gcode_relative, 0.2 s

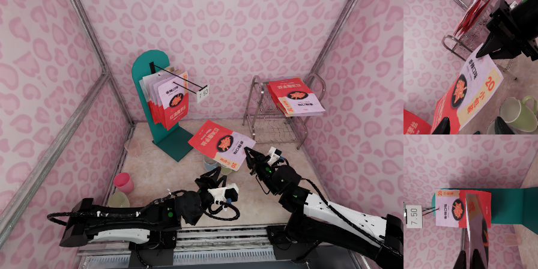R 263 -107 296, 89 45 6, 6 2 -100, 6. L 152 16 307, 79 -62 -1, -40 -49 -78, 43. Camera -145 95 870, 66 -2 -75, -3 -100 0

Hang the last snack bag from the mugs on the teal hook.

T1 G91 G1 X0.4 Y0.9 Z-0.3 A0.0 B0.0 C0.0 S0.8
T2 G91 G1 X0.0 Y0.0 Z0.0 A0.0 B0.0 C0.0 S43.9
